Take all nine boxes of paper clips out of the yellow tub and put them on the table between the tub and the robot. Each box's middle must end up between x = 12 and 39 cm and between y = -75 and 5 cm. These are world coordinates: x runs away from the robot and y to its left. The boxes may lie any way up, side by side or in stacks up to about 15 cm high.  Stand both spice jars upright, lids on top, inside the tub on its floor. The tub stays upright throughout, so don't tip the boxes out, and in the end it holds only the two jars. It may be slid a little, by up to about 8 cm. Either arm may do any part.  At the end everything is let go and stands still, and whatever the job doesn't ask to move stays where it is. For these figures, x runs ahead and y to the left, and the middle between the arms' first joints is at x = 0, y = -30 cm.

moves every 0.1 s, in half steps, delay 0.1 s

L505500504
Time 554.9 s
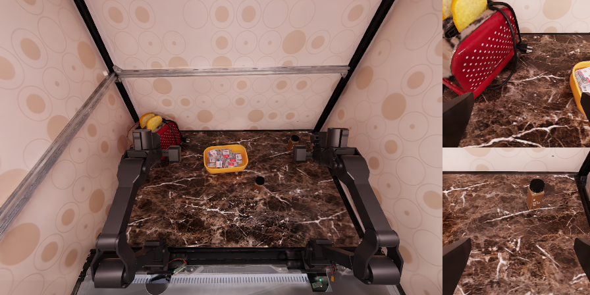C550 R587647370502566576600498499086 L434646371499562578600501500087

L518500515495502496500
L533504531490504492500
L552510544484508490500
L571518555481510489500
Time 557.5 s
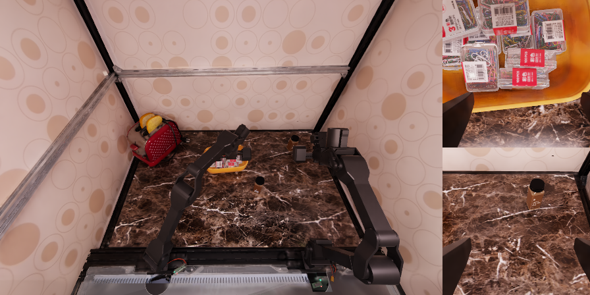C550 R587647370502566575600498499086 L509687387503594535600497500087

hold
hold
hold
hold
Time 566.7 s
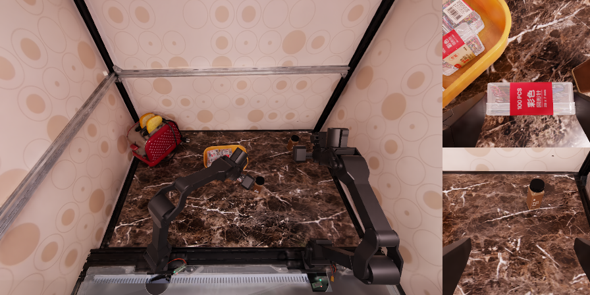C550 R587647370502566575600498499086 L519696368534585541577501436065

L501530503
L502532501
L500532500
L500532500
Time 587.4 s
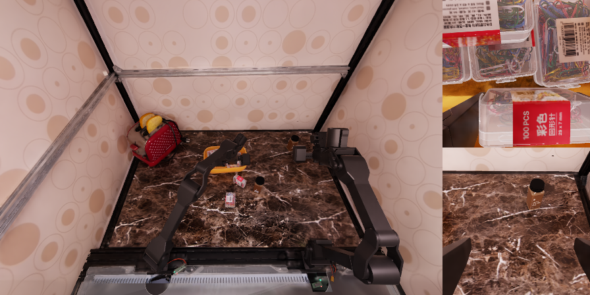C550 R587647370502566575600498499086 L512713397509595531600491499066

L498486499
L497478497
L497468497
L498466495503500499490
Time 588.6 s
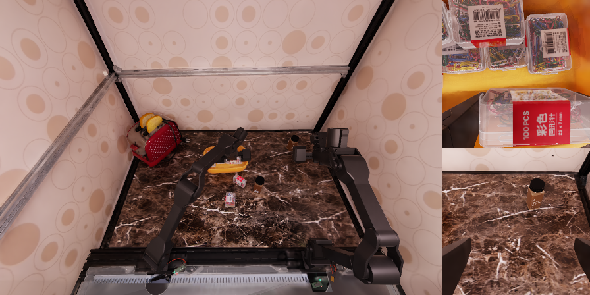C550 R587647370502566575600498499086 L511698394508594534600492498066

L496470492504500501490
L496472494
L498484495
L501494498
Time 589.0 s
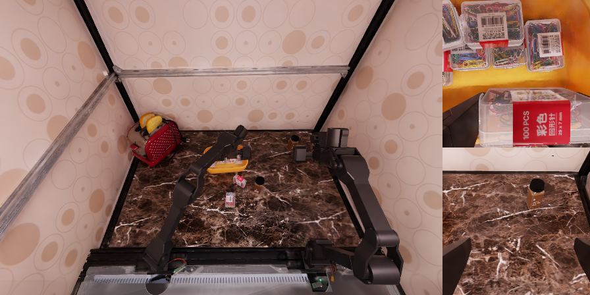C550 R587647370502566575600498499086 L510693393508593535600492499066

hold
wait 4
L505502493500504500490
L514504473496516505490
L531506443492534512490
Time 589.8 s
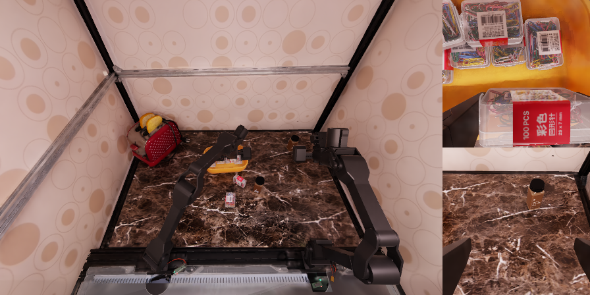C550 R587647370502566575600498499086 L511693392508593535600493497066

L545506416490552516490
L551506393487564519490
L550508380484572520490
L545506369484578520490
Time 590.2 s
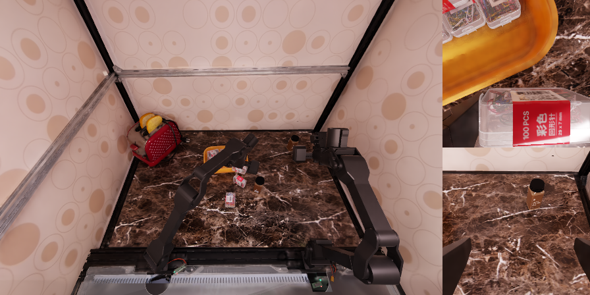C550 R587647370502566575600498499086 L521694371509597522589502455066

L537504367484580520490
L527504372485576518490
L517502383486568514490
L508500401488558510490
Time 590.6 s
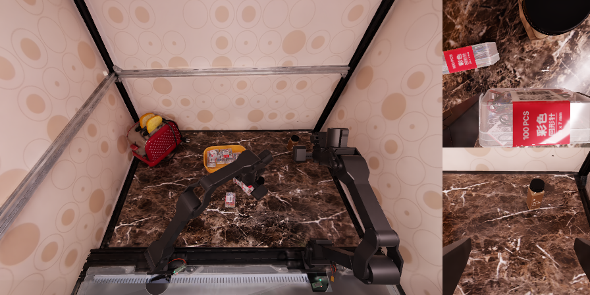C550 R587647370502566575600498499086 L526694348505599509558504419066

L504498423490546509490
L499500455494528506490
L500500481497510501490
L501498496
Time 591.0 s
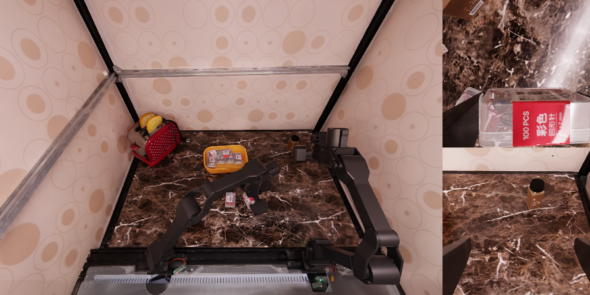C550 R587647370502566575600498499086 L527694335501600501534501406066

hold
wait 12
L500512500
L500524500
L500530500
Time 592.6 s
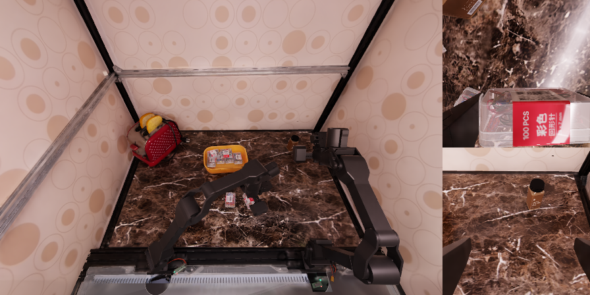C550 R587647370502566575600498499086 L527696335502600501534500406066

L502530501
L500530500
L500524500
L500528500
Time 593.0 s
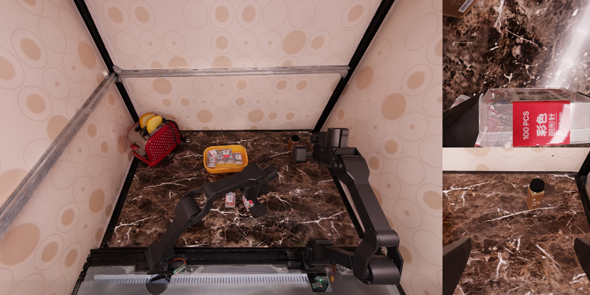C550 R587647370502566575600498499086 L527701335502600501534501406066

L500528500
L500532500
L500532500
L500532500
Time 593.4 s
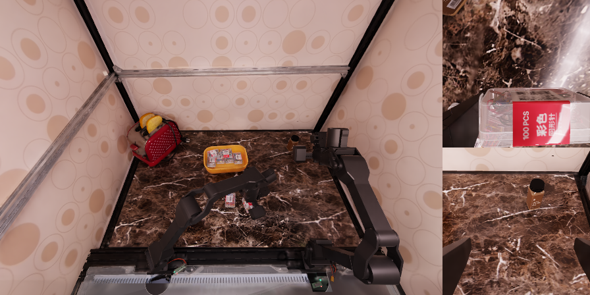C550 R587647370502566575600498499086 L527707335502600501534501406066

L500526500
L502524501
L500524500
L498518499
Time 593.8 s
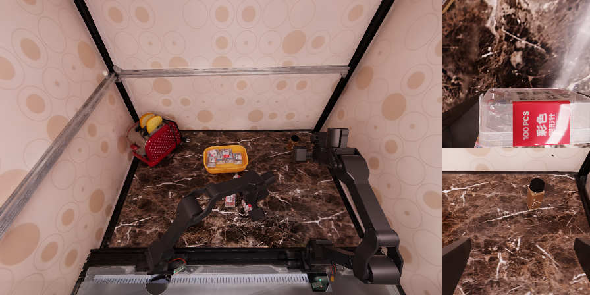C550 R587647370502566575600498499086 L527712335502600501534501406066

L498510499
L500504500500500500517
L500504500499500502517
L498504499499500502514
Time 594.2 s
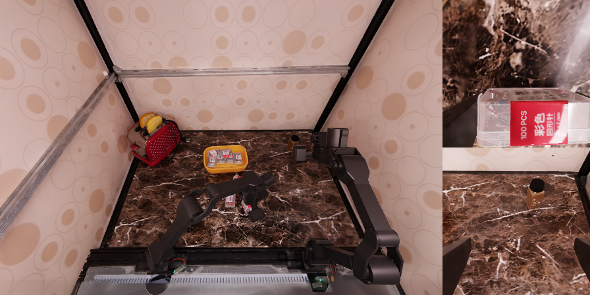C550 R587647370502566575600498499086 L527713335502600501534500406086

L498498499
L498486499
L500474500
L500480500
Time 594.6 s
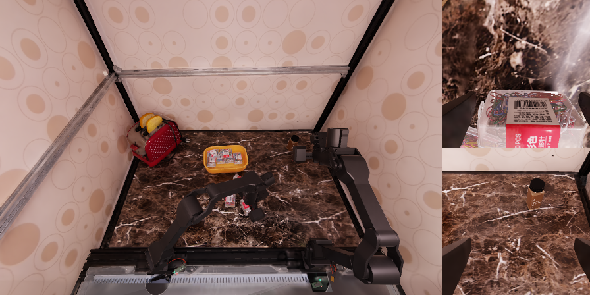C550 R587647370502566575600498499086 L527712335502600501534500406083

L500480500
L500476500
L500472500
L500470500
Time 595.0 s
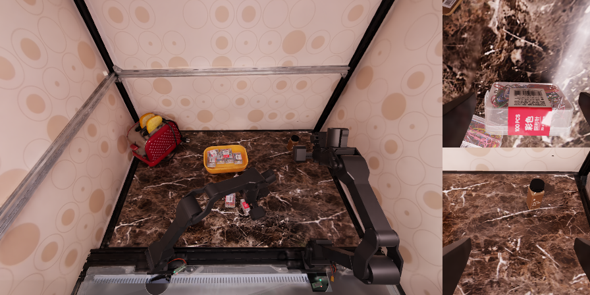C550 R587647370502566575600498499086 L527706335502600501534500406083

L500478500
L498478499
L500474500
L500470500
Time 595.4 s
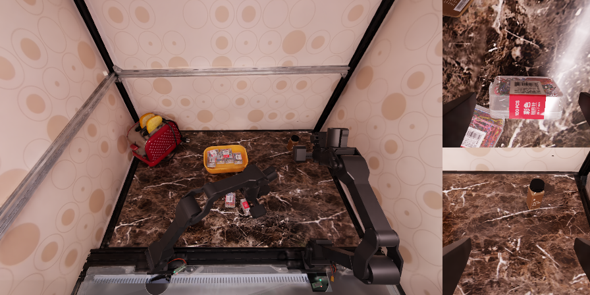C550 R587647370502566575600498499086 L527701335502600501534500406083

L500470500
L498478499
L500490500
hold
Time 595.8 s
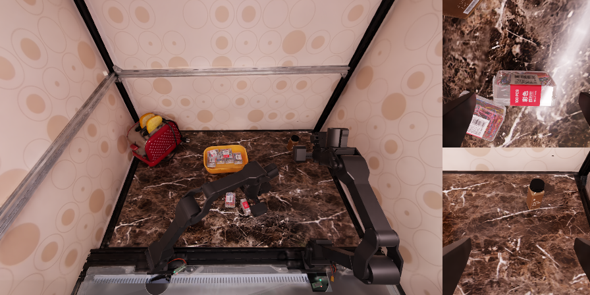C550 R587647370502566575600498499086 L527697335502600501534500406083

hold
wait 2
L498500510501502498500
L493500544500502494500
L480500591498502487500
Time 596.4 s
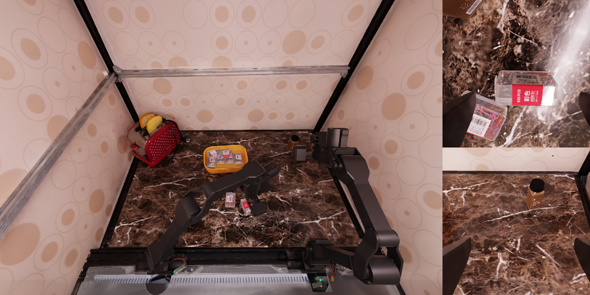C550 R587647370502566575600498499086 L526697338503600501534500406083

L462496635501500479500
L442494666506502472500
L417492683511504470500
L393490685516504472500
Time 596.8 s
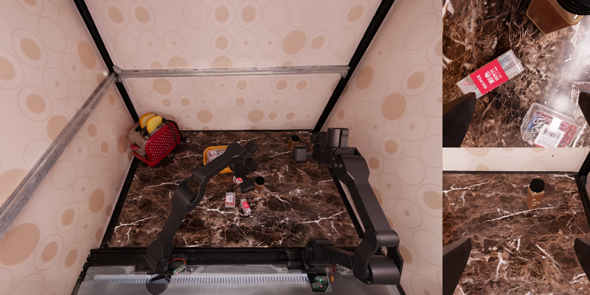C550 R587647370502566575600498499086 L515697370521598503533495406083

L372488679524504475500
L363486657526502480500
L367486628525502484500
L390488592521504488500
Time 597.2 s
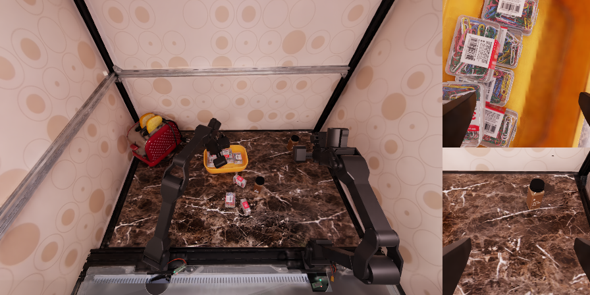C550 R587647370502566575600498499086 L489695402536592517531505405083

L432492554515502495500
L474498520
hold
hold
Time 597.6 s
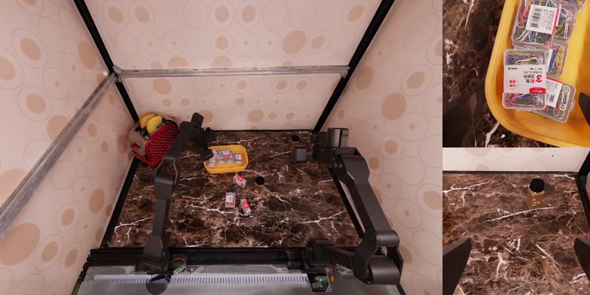C550 R587647370502566575600498499086 L481694409539589522530510405083

hold
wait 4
L505510504504500508475
L508518507507498517475
L512524507507498522489
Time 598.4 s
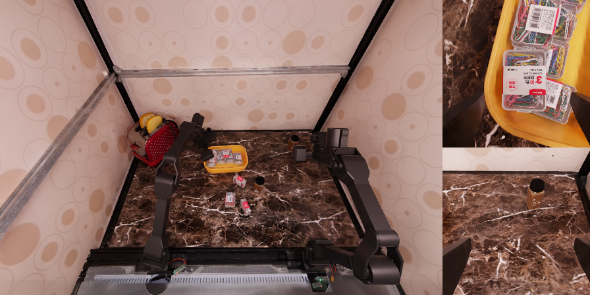C550 R587647370502566575600498499086 L482696409535591524530514405049

L512526508507496522509
L508524507504498512500
L505518504
L501522503499500502500
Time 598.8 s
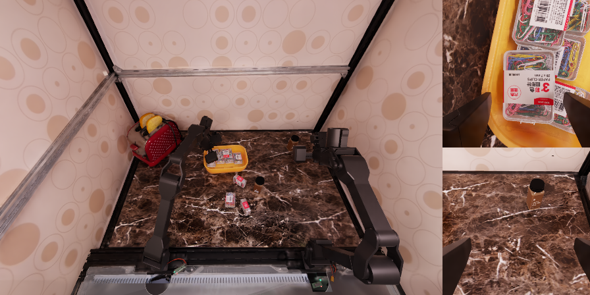C550 R587647370502566575600498499086 L483700410525593528529520406058

L502528501
L502520501
L502518501499500502500
L501520503
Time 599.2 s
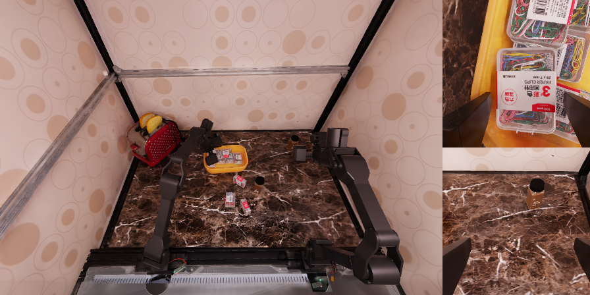C550 R587647370502566575600498499086 L483704410524593527529520406058

L500518500
L503516499
L503512497497500501475
L501512496497500501475
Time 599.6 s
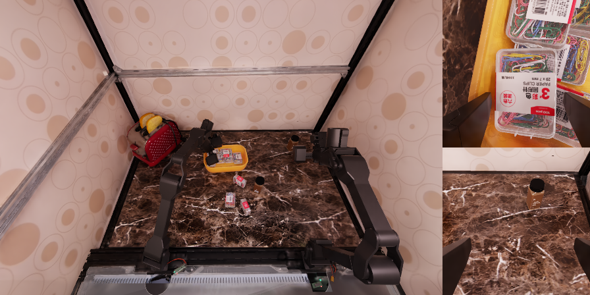C550 R587647370502566575600498499086 L484706411524593528529521407049

L499506497498500499484
L499506497498500499486
L499504497498500499486
L501504498497500501486
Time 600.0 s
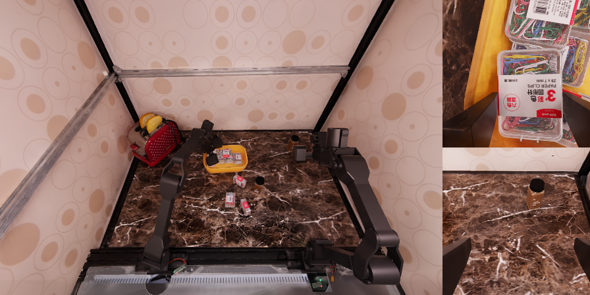C550 R587647370502566575600498499086 L484706411524593528529521407048

L501492498
L498478499
L496474499501500498490
L496466499
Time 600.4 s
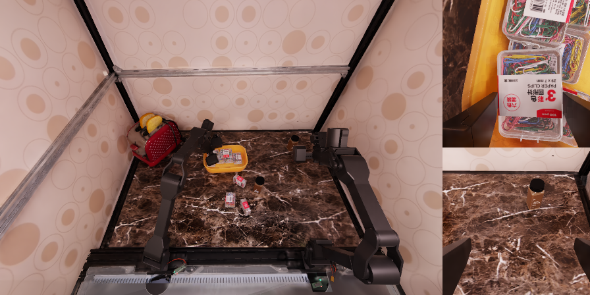C550 R587647370502566575600498499086 L483704410524594526529519406048

L496466501
L498462499503502497490
L497474501
L494476500
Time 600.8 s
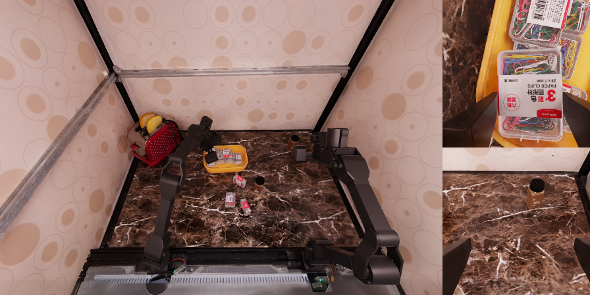C550 R587647370502566575600498499086 L483699410525593527529519406048

L490474498
L491470497501500496490
L496476499
L498488499
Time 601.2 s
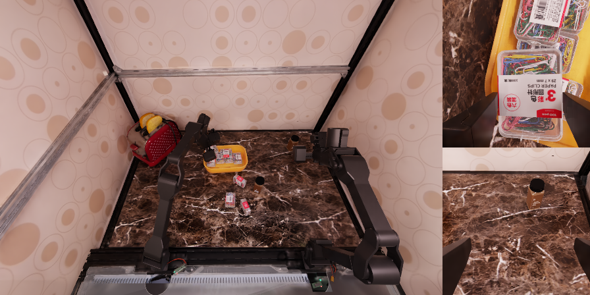C550 R587647370502566575600498499086 L481695409527592527530519407048

L499494502
L501494503
L499492502
hold
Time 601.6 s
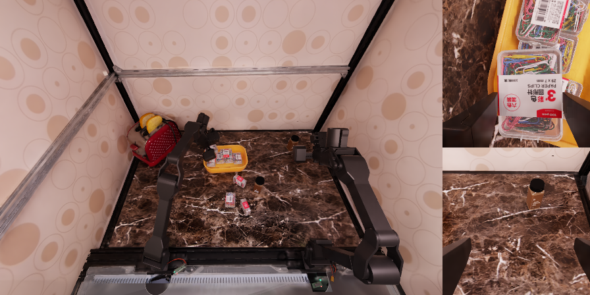C550 R587647370502566575600498499086 L481694409527592527530519407048

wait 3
L503498499
L508498488500498500490
L518496473497494501490
L526494458497490501490
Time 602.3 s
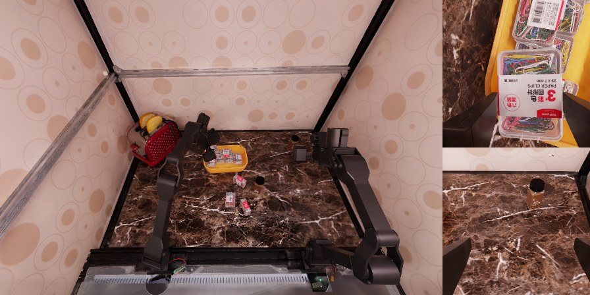C550 R587647370502566575600498499086 L482694407526593527531519407048

L530494445497486501490
L531500432497486503490
L529498425497484501490
L523500419497482501490
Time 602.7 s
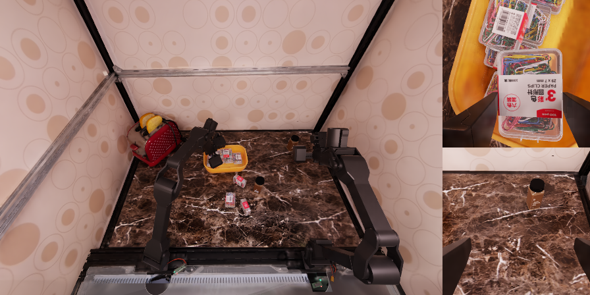C550 R587647370502566575600498499086 L489692394521593528539518410048

L520506416499482502490
L513506417499484502490
L508512420500484500490
L502512429500486500490
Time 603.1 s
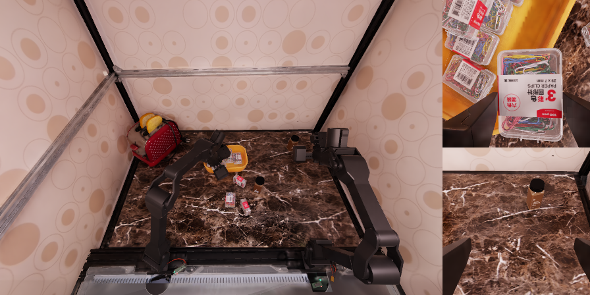C550 R587647370502566575600498499086 L491693377517594530549518415048

L501510439501488498490
L497510454502492501490
L497506473
L500502489
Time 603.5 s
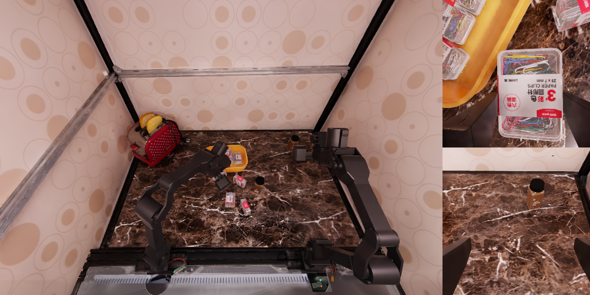C550 R587647370502566575600498499086 L491694368515593533554520418048

hold
hold
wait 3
L500512500
L500526500
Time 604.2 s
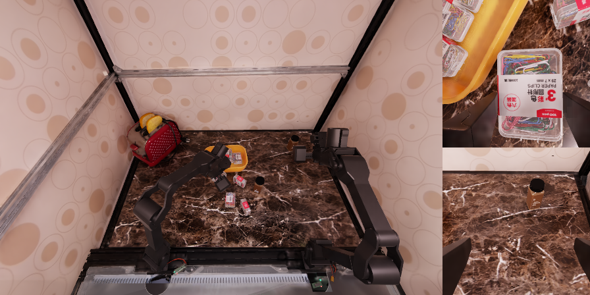C550 R587647370502566575600498499086 L491695367515593533554520418048

L500532500
L502530501
L502530501
L499526502
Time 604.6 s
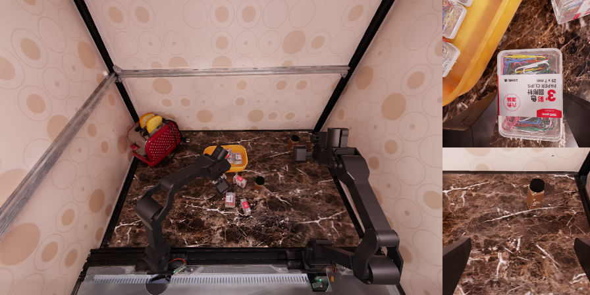C550 R587647370502566575600498499086 L491701367515593533554520418048

L500528500
L499528502
L499530502
L500532500
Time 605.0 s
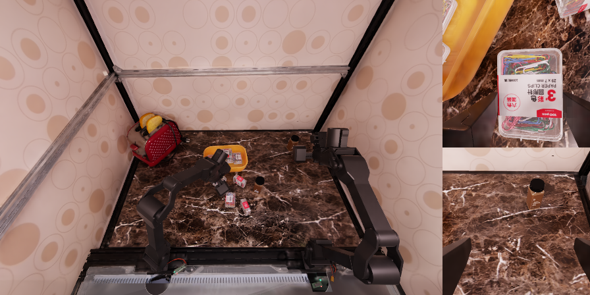C550 R587647370502566575600498499086 L491706368515593533554520418047

L500532500
L500526500
L500524500
L500524500
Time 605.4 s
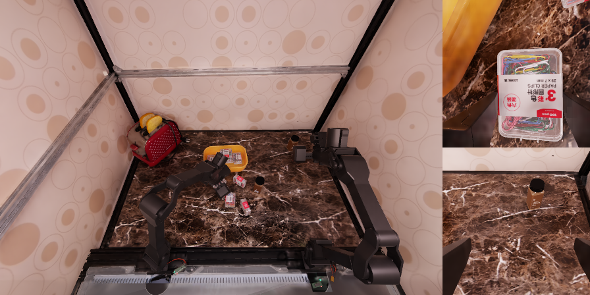C550 R587647370502566575600498499086 L491711367515593533554520418047

L500518500
L500510500
L500504500498498499516
L499506497498498499516
